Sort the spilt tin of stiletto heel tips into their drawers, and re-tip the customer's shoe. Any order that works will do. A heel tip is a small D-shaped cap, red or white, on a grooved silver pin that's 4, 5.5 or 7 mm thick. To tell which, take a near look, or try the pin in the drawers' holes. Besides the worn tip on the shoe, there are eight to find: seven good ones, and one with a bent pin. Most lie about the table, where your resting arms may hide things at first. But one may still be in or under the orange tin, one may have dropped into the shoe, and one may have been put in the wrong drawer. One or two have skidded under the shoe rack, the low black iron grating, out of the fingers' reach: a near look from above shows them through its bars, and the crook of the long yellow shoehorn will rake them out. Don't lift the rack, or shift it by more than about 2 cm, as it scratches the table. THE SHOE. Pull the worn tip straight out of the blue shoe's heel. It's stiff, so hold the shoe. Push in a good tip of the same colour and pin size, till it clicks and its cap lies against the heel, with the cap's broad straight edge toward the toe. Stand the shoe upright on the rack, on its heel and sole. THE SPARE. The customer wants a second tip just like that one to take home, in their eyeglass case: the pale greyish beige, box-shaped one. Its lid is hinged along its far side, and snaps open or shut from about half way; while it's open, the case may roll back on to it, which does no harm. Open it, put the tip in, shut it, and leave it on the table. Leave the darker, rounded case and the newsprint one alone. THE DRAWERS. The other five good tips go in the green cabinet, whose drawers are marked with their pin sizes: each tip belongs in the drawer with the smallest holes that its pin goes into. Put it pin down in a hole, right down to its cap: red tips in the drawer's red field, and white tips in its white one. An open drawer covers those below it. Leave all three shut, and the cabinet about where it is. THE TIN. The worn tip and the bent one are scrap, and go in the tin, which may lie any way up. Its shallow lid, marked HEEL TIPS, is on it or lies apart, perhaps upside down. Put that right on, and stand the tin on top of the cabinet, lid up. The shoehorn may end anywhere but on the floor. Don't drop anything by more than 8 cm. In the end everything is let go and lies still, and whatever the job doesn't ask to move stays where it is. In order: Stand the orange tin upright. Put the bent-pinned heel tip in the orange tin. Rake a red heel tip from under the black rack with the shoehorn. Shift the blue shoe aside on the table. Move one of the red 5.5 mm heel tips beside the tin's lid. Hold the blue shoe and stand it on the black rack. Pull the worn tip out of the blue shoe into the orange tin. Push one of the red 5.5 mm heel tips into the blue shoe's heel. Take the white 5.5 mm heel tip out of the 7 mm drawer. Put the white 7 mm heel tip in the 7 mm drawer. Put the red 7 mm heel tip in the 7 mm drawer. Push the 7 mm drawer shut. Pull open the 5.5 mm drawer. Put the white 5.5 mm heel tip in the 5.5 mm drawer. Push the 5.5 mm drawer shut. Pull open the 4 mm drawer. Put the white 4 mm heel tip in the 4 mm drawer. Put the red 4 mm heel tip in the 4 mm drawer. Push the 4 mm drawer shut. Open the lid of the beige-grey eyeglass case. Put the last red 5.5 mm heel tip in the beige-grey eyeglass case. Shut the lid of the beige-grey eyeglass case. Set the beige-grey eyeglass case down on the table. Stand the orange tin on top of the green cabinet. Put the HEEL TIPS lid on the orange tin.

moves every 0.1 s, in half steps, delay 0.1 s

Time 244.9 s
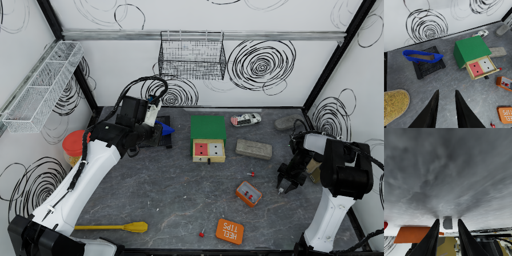C549 R590713349476592469577499436033 L466645374524571566594500465030

R500500500500500500467
R500500500500500500486
R500500500500500500487
R501500498500500500487
R499472489496500499490
R498442479490498497490
R490412493503490484490
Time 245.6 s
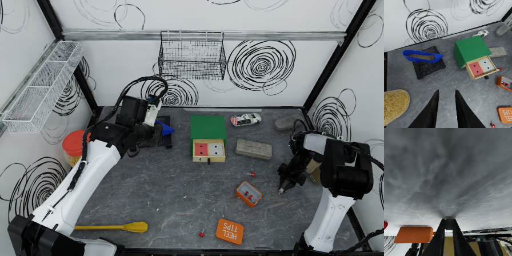C549 R590713348475591468577498436014 L466645374524571566594500465030

R484388518519480472490
R459372548544466457490
R442368564559456447490
R428378568568456445490
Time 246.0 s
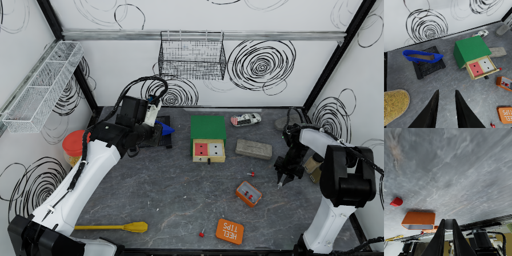C549 R584699351490596475585495447014 L466645374524571566594500465030

R426384576573458449490
R423388586582466453490
R418386595591468460490
R407380598599472469490
